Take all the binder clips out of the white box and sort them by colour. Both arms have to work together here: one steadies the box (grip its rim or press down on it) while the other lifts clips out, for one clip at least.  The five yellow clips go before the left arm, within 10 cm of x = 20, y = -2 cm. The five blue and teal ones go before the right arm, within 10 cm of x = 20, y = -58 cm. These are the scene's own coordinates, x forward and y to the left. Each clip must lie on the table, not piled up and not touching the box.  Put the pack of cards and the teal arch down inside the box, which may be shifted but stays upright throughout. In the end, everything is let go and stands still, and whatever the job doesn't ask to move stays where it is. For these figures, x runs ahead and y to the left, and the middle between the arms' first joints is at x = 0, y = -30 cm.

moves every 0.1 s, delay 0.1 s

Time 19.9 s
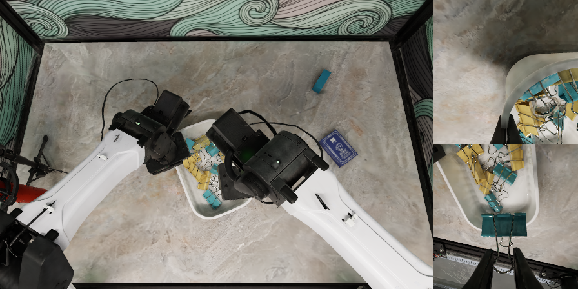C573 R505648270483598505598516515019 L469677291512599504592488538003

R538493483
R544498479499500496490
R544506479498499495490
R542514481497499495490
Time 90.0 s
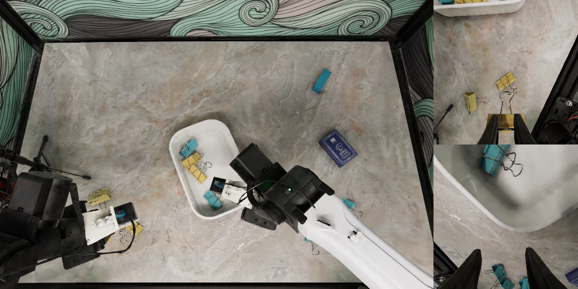C573 R515666262489599503527500596045 L438651247525596513540502408019

R476504505498474503500 L468527485496482503490
R478504504498473502500 L474531488496482503490
R479503502498472502500 L478533491496482503490
R481503500498472502500 L484535495497481503490
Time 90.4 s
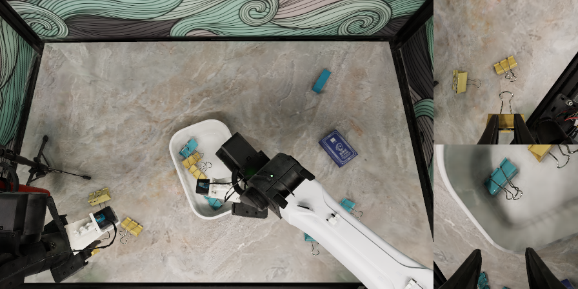C573 R508667267486599501504500600045 L430658241522597514556499417019

R483504499497472502500 L487534500498480503490
R484505498497472501500 L489532503498479503490
R484505498496472501500 L490531505498478503490
R485505497496472501500 L492529506499480503490
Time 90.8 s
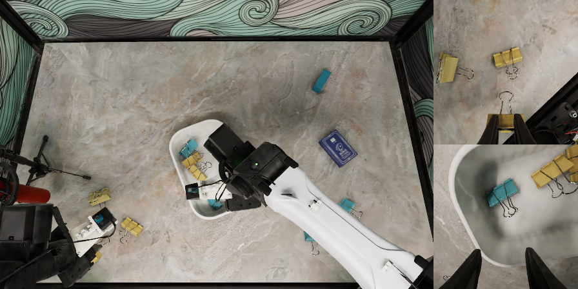C573 R502667269485599498480499598045 L428667240518597516570499429019

R487505496496473501500 L493528505499483502490
R492505493496480501500 L494521505500488502490
R493505492496481500500 L495518505500493503490
R494505492495482500500 L495517505500496503490
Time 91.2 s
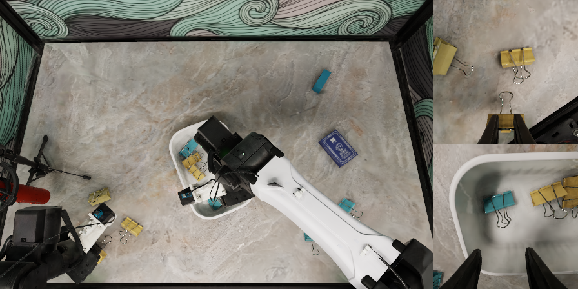C573 R499667271485599495460498592045 L428672241516597518579498439019

R493504493496483500500 L495518503500498503490
R495506492495486500500 L495516502499498503490
R496506491495487500500 L495515502499499503490
R494505492495488500500 L495515502499499503490
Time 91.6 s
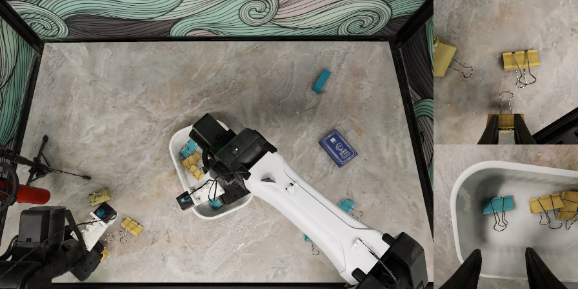C573 R497667272485599493449498586045 L428675241516597519580499440019

R493505493495487500500 L495518501499499503490
R494505493495488500500 L495518500498499503490
R497506492495491500500 L495514500498499503490
R500506490495494499500 L495510500499499503490
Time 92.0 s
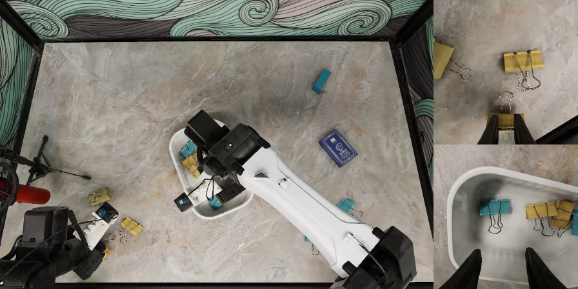C573 R495667273485599492441498581045 L428678241516597519580499440019

R500505490495496499500 L495509500499499503490
R500505490495497499500 L495509499498499503490
R500505491495498499500 L495509499498499503490
R500505492496498499500 L496507499
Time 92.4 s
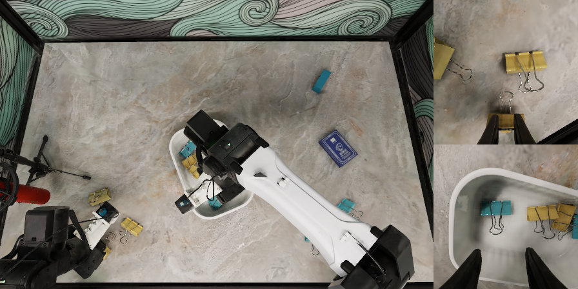C573 R495668271486599490439499579045 L427679242515597519580499441019

R500503495497499500500 L497505499
R500501497 L499502500
hold
hold
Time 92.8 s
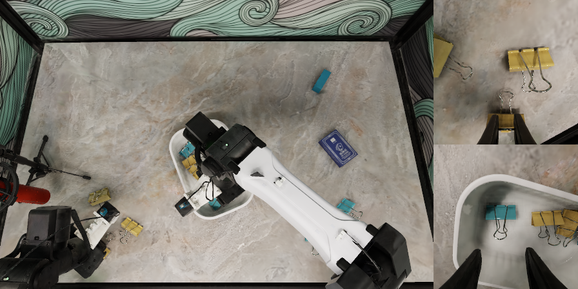C573 R495668270486598487438501578045 L426680242513597519581500441019

hold
hold
R502507499 L500500499500501499518
R503513498 L500500499500501499518
R503517497 L500500499500501499516
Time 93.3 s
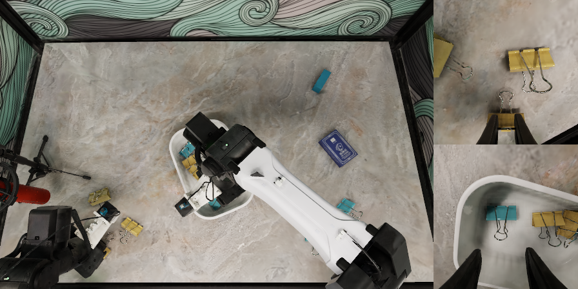C573 R495670269487598486438503578045 L426680242513597519581500441036

R501516499
R498513502503500503500 L501488499
R496512504504500503500 L501475499500500499500
R495509505504500503500 L504465503500499499500
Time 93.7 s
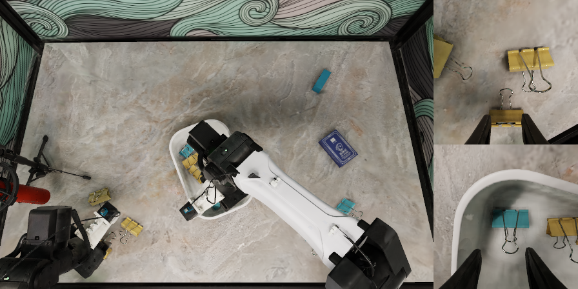C573 R497677268489598484438505578045 L426679241513598517580500440036

R495506505504500503500 L505462505
R496505504503500503500 L506468503499497499500
R497505503503500502500 L506476499498497499500
R497504502502500502500 L507484500497497500500
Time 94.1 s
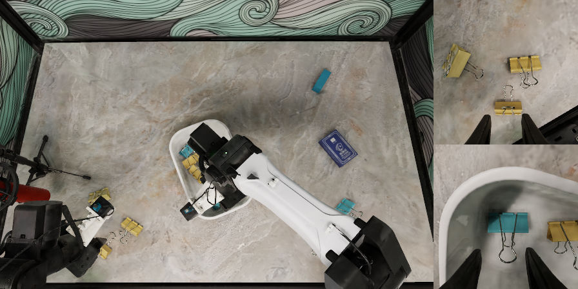C573 R496679268487598486438503578045 L428668244514597520581501441036

R498503502 L507489502498497500500
R498503502 L507491505499497500500
R498503502 L506491507501496501500
R498503502 L505490508501496501500
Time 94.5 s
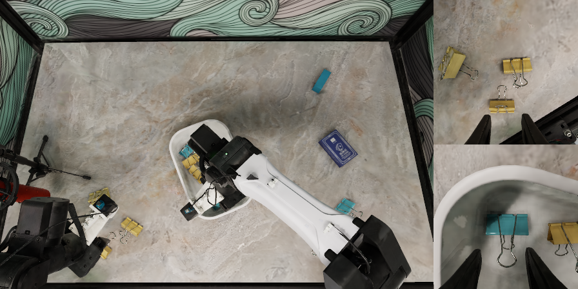C573 R496680269487598486438503578045 L431667244515597517581498441036

R499504501 L505490509502496501500
R499505501 L504490510502496501500
R499504501 L503491508502497501500
R499503501 L501492507502497501500
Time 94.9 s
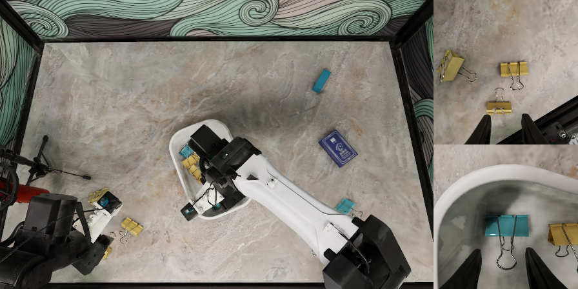C573 R496680269487598487438502578045 L433666244514598516582498442036

R499503501 L499493506502498501500
R499502501 L499493505502498501500
L499493505503499501500
L499492505503499501500
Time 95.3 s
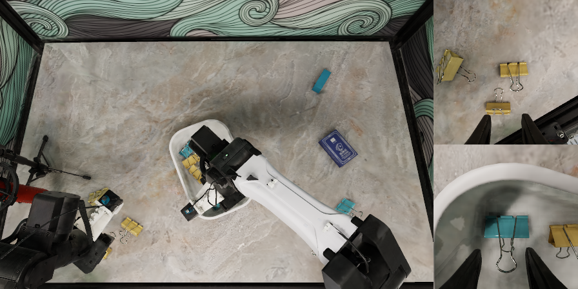C573 R496681269486598487438502578045 L433666245514598516582498443036

L499494504
L500496502
hold
hold
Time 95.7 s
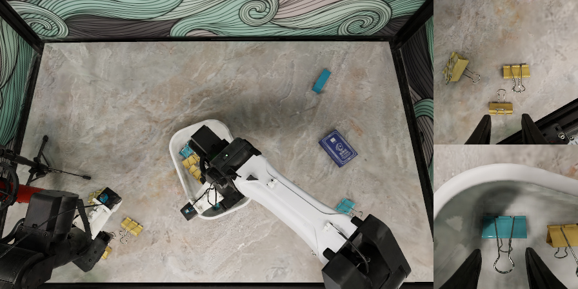C573 R496681269486598487438501578045 L433665246513598518583500444036

hold
hold
hold
R500500500500500500460
R500500500500500500460
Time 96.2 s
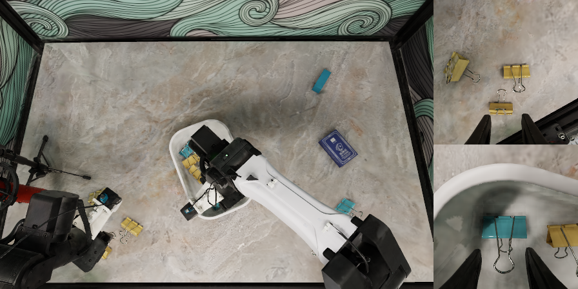C573 R496681269486598487438501578026 L432664246513597518583500444036

R500500500500500500475
R500499500500500500482
R500499500500500500482
R500499500500500500482
R500490500
R500481500
R500465500
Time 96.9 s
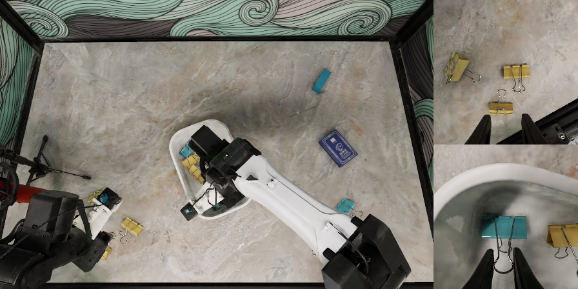C573 R496681269487598487438502578019 L432664246513597518583500444036

R499451501
R500440500
R503434497
R506438495
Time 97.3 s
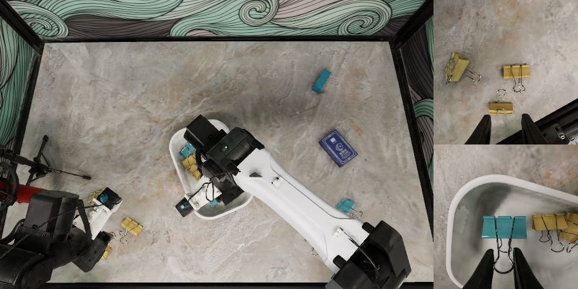C573 R494667271485598488438500578019 L432664246513597518583500444036

R508445493
R509467491498500497490
R509484491497500497490
R508496493497500497490
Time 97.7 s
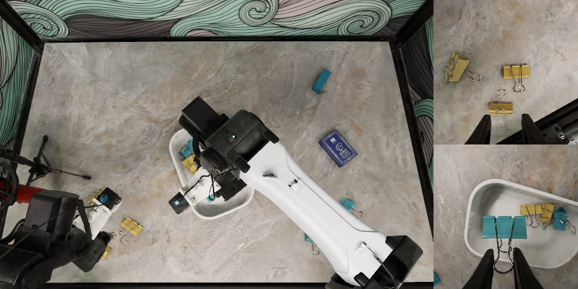C573 R494653270484598489438499578019 L432664246513597518583500444036

R505497496
R503497498
R502497498
R501497499
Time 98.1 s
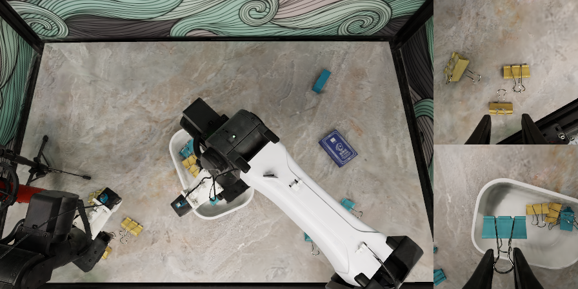C573 R495653269486598487438501578019 L432664246513597518583500444036

R501497500
R500497501
R500497501
R499497501
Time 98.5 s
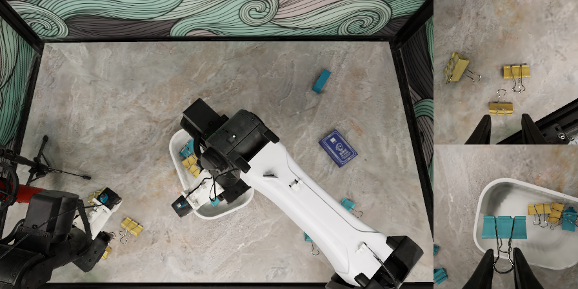C573 R496653269486598487438502578019 L432664246513597518583500444036

R500498501
R500498501
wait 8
R514495501500504500490 L510501508500501500509
R528490501500507500490 L519501515501501500509
R526492499500506500490 L517501514501500500505
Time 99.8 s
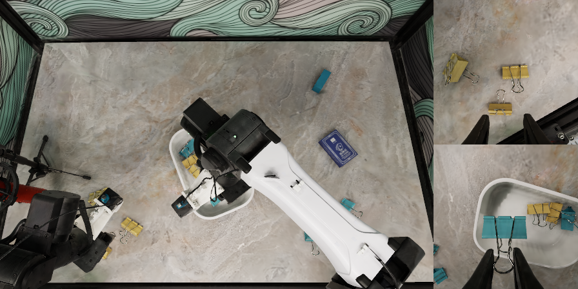C573 R498652269486598488439501579019 L435664246514597518581499441044

R533495500500507500490 L517502519502498500500
R536502499499506499490 L518502521503497500500
R542506499498507499490 L524501525504499500500
R544506502499507500490 L525502527504498500500
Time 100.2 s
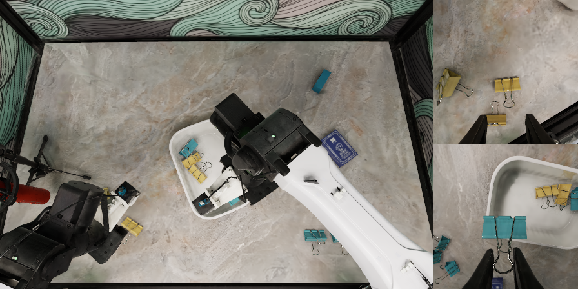C573 R510649269485598489446501584019 L442665251515598516579498439044

R544506503500507501490 L524502527504498500500
R542508501499506501490 L523501526504498500500
R541510500499506501490 L523501526504498499500
R541511500499506501490 L524502526504498499500
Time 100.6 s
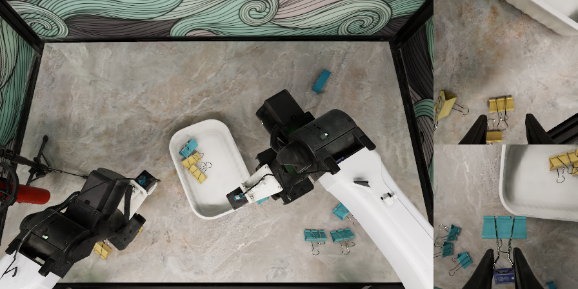C573 R525649269483598491454500589019 L451665257515597517578499438044

R536511500499506500490 L521502524504498500500
R536510500499506501490 L522502524504499500500
R537511500499506501490 L522502524504499500500
R531512499498505501490 L518503521504499500500
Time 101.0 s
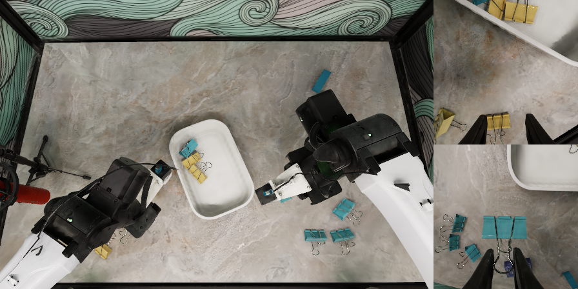C573 R538650270482598493462500593019 L458666263516597519577499437044

R532511499498506501490 L519503521504499500500
R534512499498507501490 L520503522504500500500
R525511498498505501490 L516503519503499500500
R527511498498506500490 L516503519504500500500
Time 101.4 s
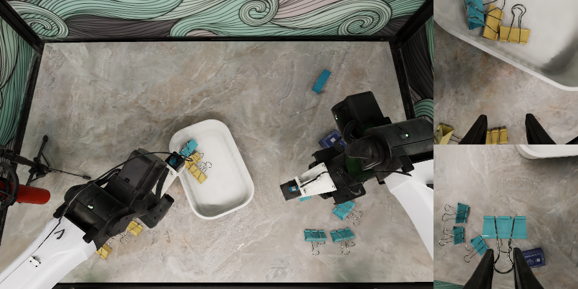C573 R550652270480598494471500596019 L465666268518596520576500435044

R528512499499506501490 L517504519504500501500
R531518497498508501490 L521504522504501501500
R533521498498510501490 L522504523504501500500
R524526499498510501490 L520504522504500500500
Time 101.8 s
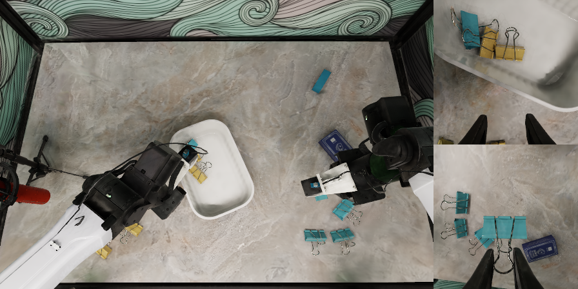C573 R560655270479598496480500598019 L471667272519596522574501433044

R519529500499510501490 L519504521504500500500
R512532500499510501490 L518504520504501500500
R509531501499511501490 L517505519504501500500
R504530502500512501490 L516505518503501501500
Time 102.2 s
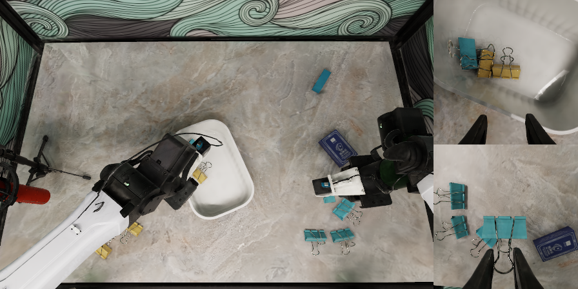C573 R565663269479598496489501599019 L477667277520595524573501432044

R502530503500514501490 L516505517503501501500
R500529502500513502490 L515505517504502501500
R500526503500511502490 L513506515504502501500
R500519503500508501490 L508505512503501501500
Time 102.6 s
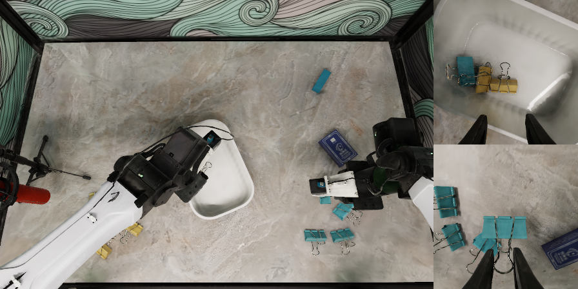C573 R566671269478598499498501600019 L482667281521594525572502430044

R500517502500506501490 L508505512503501501500
R499517501499505501490 L507505512503501501500
R499519498498504501490 L508505512503502501500
R499517497497503501490 L506506510503502501500
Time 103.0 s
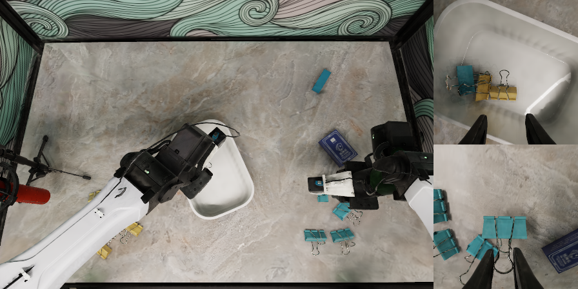C573 R566673270479598502501498600019 L484667283522594526571503429044

R499517497497503501490 L505506509503501501500
R499518497496503501490 L506506509503501501500
R499520495496503501490 L507506510
R499520495495503501490 L507506510
